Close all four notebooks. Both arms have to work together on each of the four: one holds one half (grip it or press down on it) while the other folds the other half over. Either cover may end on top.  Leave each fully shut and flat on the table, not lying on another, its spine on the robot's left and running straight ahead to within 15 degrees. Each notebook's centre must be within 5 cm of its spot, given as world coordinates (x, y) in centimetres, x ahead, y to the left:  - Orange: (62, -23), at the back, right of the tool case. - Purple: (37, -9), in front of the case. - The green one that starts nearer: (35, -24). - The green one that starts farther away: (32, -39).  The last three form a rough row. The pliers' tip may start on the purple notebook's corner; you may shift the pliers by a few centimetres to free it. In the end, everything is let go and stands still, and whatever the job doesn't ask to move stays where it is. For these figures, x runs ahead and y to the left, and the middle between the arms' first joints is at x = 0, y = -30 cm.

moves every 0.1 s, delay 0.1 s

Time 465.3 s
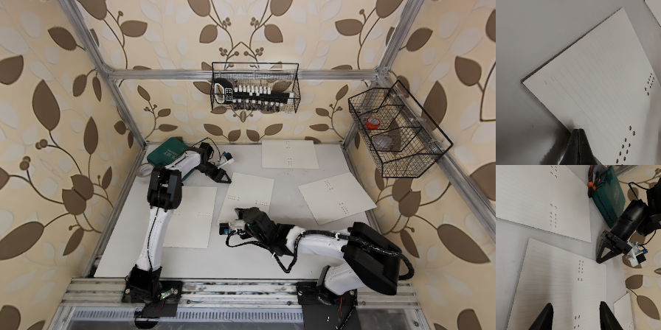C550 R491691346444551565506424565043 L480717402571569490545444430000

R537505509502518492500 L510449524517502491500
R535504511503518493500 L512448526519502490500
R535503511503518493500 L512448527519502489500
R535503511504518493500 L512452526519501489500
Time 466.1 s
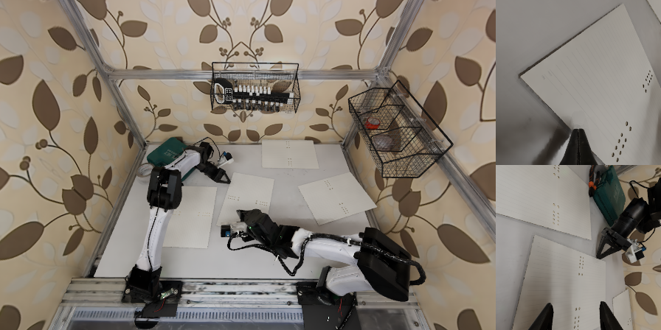C550 R493689343445553565505425566043 L480715402571570490545444430000

R531506516504517494500 L509464518513501492500
R531505517504517494500 L506480510508501495500
R529505516504516494500 L502496505503500498500
R525503515505514495500 L500506501
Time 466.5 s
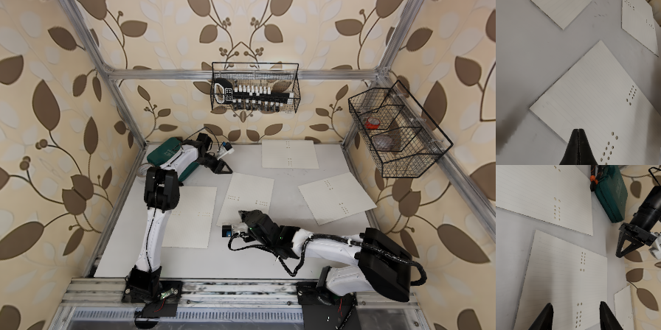C550 R495690343448554566506425566043 L483703407576565498540451422000

R520500513505512496500 L499508499
R515498511505510497500 L498508499
R510496509504507498500 L498508498
R507496507503505498500 L498508498
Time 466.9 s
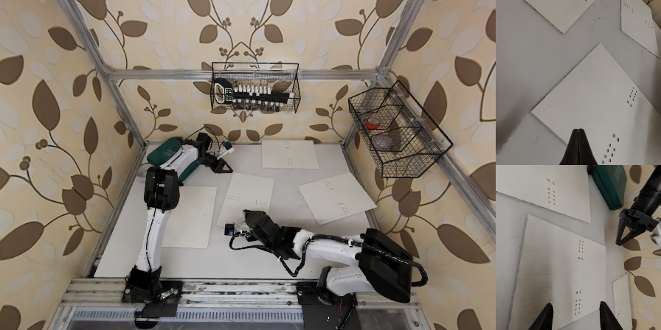C550 R499691345455555571509424564043 L483703407577564499539452422000

R504497505502503499500 L499508498
R501498502 L499508497
R499498501 L499508497
R498498500 L499507498
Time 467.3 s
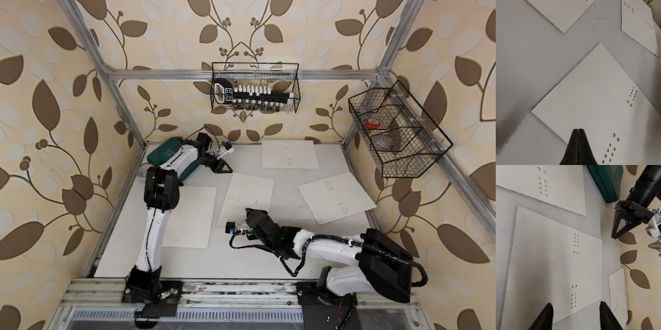C550 R501691346459554574510422562043 L483703407577564499540452422000

R497498500 L499505500
R497498500 L500504500
R498499500 L500503500
R497498500 L500503500
R498498500 L500503500
R498498500 L500503500
R498498500 L500503500
R498498500
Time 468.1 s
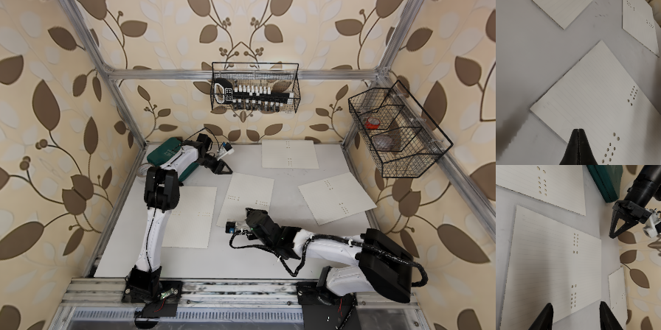C550 R501691346459554574510422562043 L482704407576565498540451423000

R498499500
hold
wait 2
R499506496495498500500 L507498506505500498500
R498512493490497500500 L515496512509499497500
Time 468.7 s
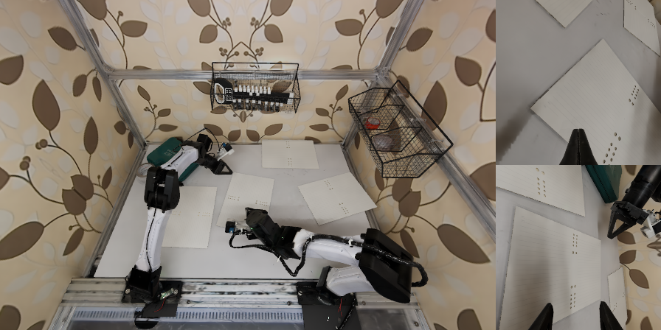C550 R501690346459553574510422562043 L482705407576565498540451423000

R499518492483497501514 L528496513512499496500
R500522492478498502514 L539495511513499495500
R501525492475498503519 L547493505513500495500
R501526491474498502512 L547489503513501495500
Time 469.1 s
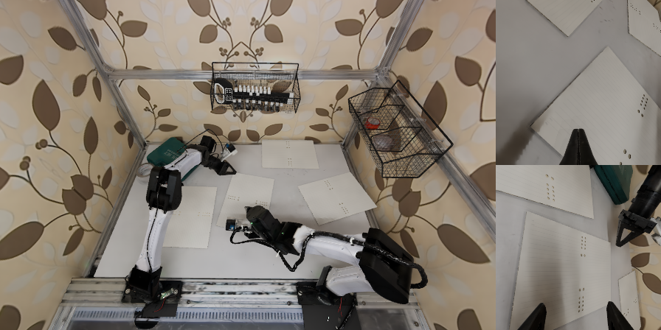C550 R500692346455561566511431571059 L489708409577563503540454421000

R501524490479498501506 L533485505511500495500
R501521492480499502511 L522482505509499496500
R502521494479500502511 L516485502506500497500
R503521498478502502517 L509487501504499498500
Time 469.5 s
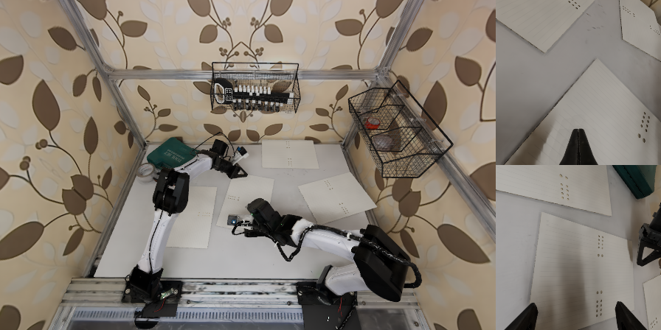C550 R500696346453570553512445583075 L500710407579561504538457418000

R502522498477502503511 L506486500504500498500
R502523496476501503511 L504486500504500498500
R503522495477500502505 L504485500504501498500
R502519493481500502500 L504484501505501498500
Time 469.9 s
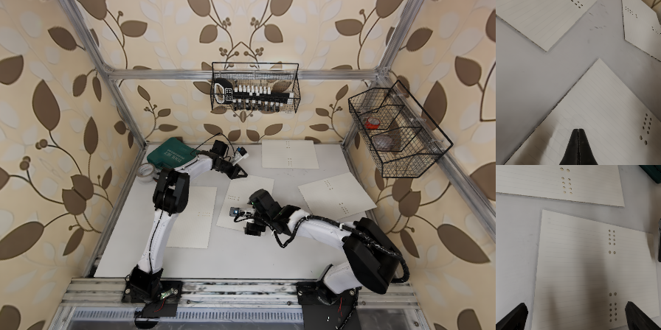C550 R501700349452577542517462591092 L500711407579562504539456419000

R501517491483499501500 L505483501505501498500
R501517491484500501500 L505483501505501498500
R502518494484500501500 L504483501505501498500
R502516493486500501500 L504484502505501498500
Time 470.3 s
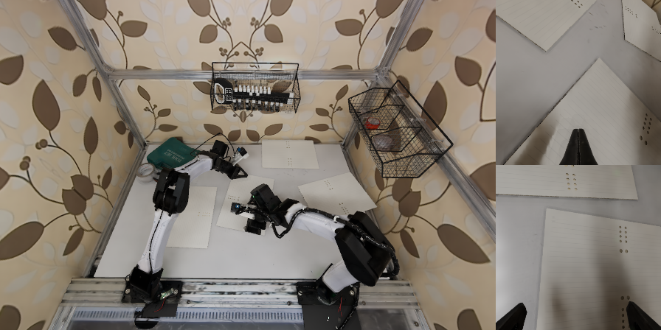C550 R501702350450581532518474595093 L501711407579561504538456419000

R502515492487500500500 L503484502504500498500
R501514491487499501500 L502487502503500499500
R501512491489499500500 L501493501
R502512491491500500500
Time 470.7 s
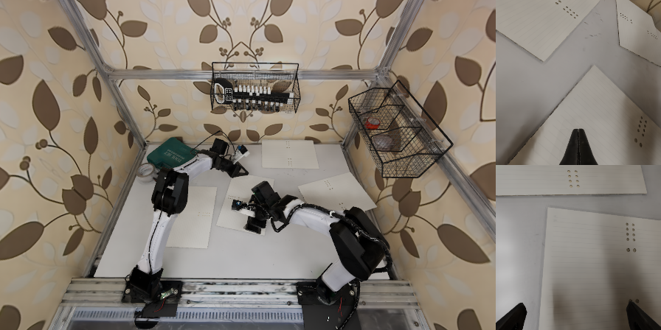C550 R501704350449582526519481596093 L502706407580560506537459417000

R502510490493500499500 L499503500
R502510491493500499500 L499503500
R502510492494500499500 L499503500
R502510492494500499500 L499503500
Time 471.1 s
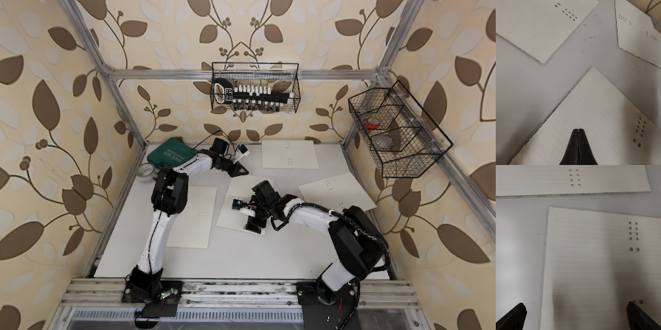C550 R501704350448582524519484597093 L502706407580560507537459417000

R502508493495500499500 L499502500
R502506495496500499500 L499502500
R502504497 L500502500
R502503499 L500502500
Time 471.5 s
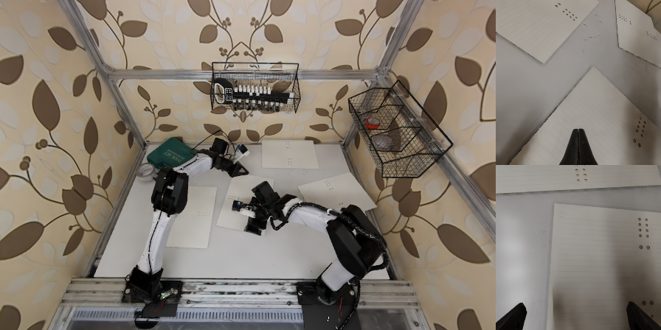C550 R501706348449584520519488598093 L502706407580560507537459417000

R501501500 L500502500
hold
hold
hold
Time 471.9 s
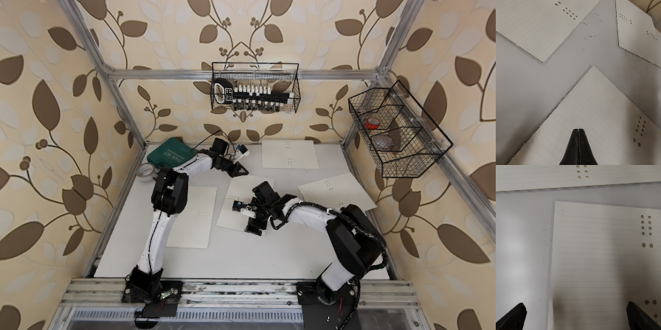C550 R502707348449584519519489598093 L501706407580560506538459417000

R500504500 L501505501
R500507501501501500500 L501509502
R499515502 L503517502
R499522503501503500500 L505525504
R499525503501503499500 L505532504
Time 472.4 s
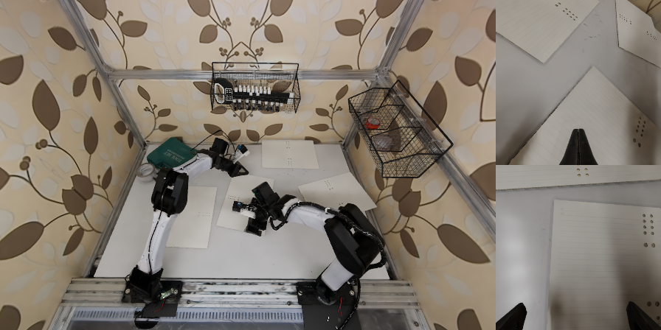C550 R502709348449584519519489598093 L502706408580560507538459417000

R499522504502503500500 L505533503
R499513506503503500500 L504525503
R500509506504502501500 L503520502
R500508506504502500500 L502518501
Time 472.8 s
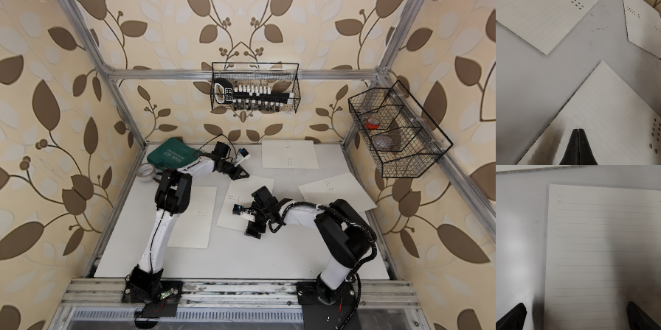C550 R502715348450585518521491597093 L503713408579560506538459417000

R501509504503502500500 L501519501
R501508503503501499500 L500522499
R502507502503501499500 L498525498
R502506502503501499500 L498525497
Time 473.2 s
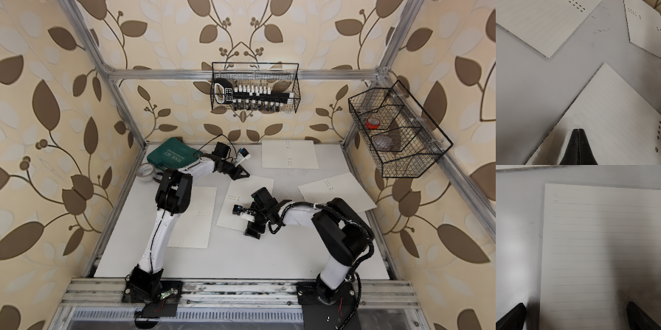C550 R501717349449584519522491597093 L503714409580560507537460416000

R503505502502501499500 L497524496
R503505502 L496524496
R502504502 L496523496
R502504501 L497521496
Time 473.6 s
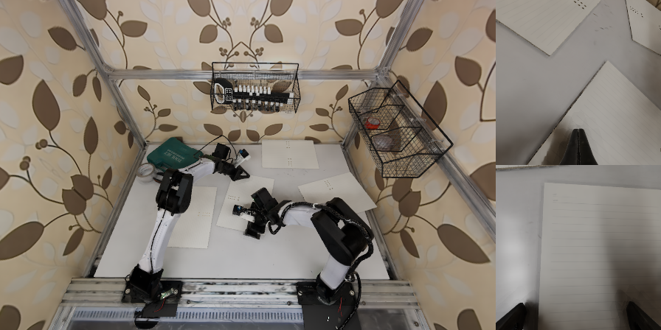C550 R501717349449584520522490597093 L503715409580560508537460416000

R502503501 L498520495
R502503501 L498520495
R503503500 L498520495
R503504500 L497520495
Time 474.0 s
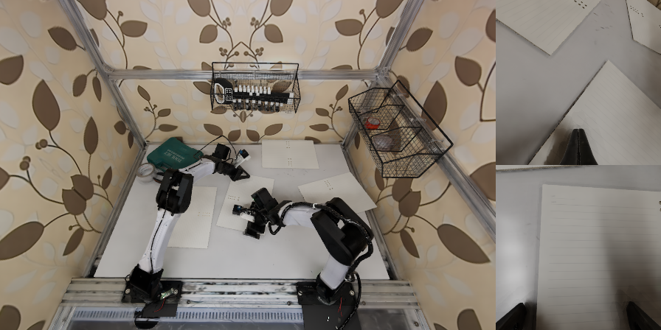C550 R501717350449583521522489597093 L503716409580559508537460416000

R504504499 L498517496
R503504499 L498515496
R504504498 L498514495497500502500
R504504498 L497514495497500502500
